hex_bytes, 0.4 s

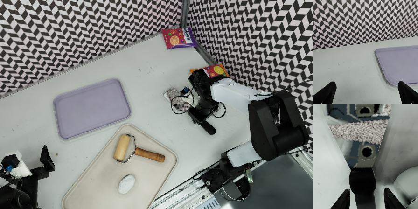R 173 783 358, 0 100 2, 77 -1 64, 50. L -430 692 186, -28 15 95, 96 2 28, 93. Camera 804, 0 88 47, 100 1 0

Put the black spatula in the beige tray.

7F77FD80680080080072F800800800800800800000
